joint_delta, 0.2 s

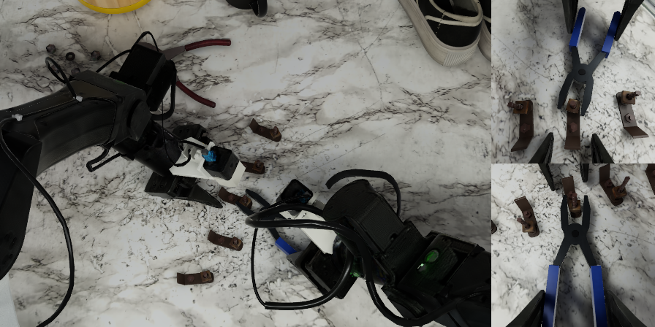R joints 48 78 28 -4 -6 -2, 193 -62 29, 31 50 -81, 80 -59 -6, 58. L joints -22 115 65 -39 48 90, 271 60 21, -26 -69 -67, -93 37 -3, 36. Camera -1 9 858, 35 2 -94, 1 -100 -1

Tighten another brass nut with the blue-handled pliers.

R502505497504503500497 L500507502498496501501
